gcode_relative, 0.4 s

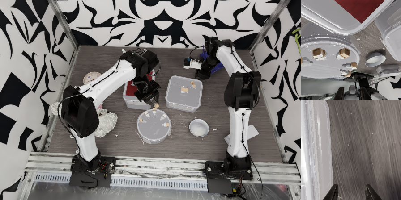R 475 -193 57, 1 31 -95, 97 -22 -6, 33. L 248 35 167, -24 -39 -89, 62 -77 17, 20. Camera -99 29 843, 47 3 -88, 5 -100 -1

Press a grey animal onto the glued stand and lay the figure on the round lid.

T1 G91 G1 X-8.0 Y6.0 Z0.4 A-0.2 B0.5 C0.9 S32.5
T2 G91 G1 X-88.1 Y-27.3 Z-28.0 A12.9 B-9.1 C-5.0 S0.0
